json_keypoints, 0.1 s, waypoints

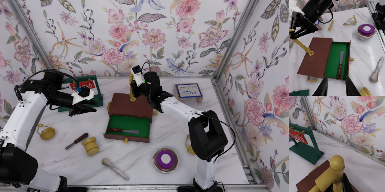R 478 5 232, 74 60 -32, 62 -78 -2, 15. L 289 160 278, 14 -81 -57, -99 -5 -16, 29. Camera -144 -53 865, 64 0 -77, -1 -100 0
{"right": {"points": [389.1, -66.2, 270.1, 466.7, 18.9, 232.2, 488.4, -8.3, 231.4]}, "left": {"points": [272.6, 257.0, 346.2, 264.7, 158.4, 274.0, 313.1, 161.1, 281.7]}}

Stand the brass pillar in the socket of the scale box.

{"right": {"points": [400.0, -63.1, 260.9, 481.7, 14.2, 217.9, 494.1, -1.5, 217.8]}, "left": {"points": [269.1, 256.2, 348.9, 260.7, 158.1, 275.9, 309.6, 161.2, 282.9]}}
